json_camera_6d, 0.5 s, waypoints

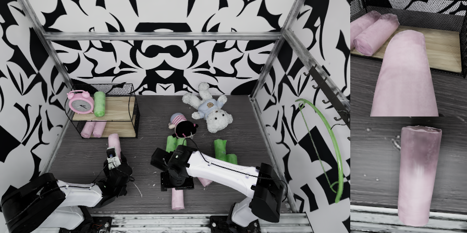R 3 282 761, -6 63 78, 99 -3 10, 70. L -277 183 887, -29 -57 77, 96 -21 20, 44. Camera 899, 2 -62 -79
{"right": {"position": [0.003, 0.282, 0.761], "rotation": [-0.084, -0.779, 0.621, 0.995, -0.029, 0.097], "gripper": 0.070}, "left": {"position": [-0.277, 0.183, 0.887], "rotation": [-0.042, -0.791, -0.610, 0.957, -0.207, 0.203], "gripper": 0.044}}

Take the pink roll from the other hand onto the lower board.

{"right": {"position": [0.010, 0.289, 0.764], "rotation": [-0.067, -0.779, 0.623, 0.998, -0.045, 0.050], "gripper": 0.070}, "left": {"position": [-0.312, 0.155, 0.915], "rotation": [0.016, -0.791, -0.611, 0.985, -0.091, 0.144], "gripper": 0.000}}
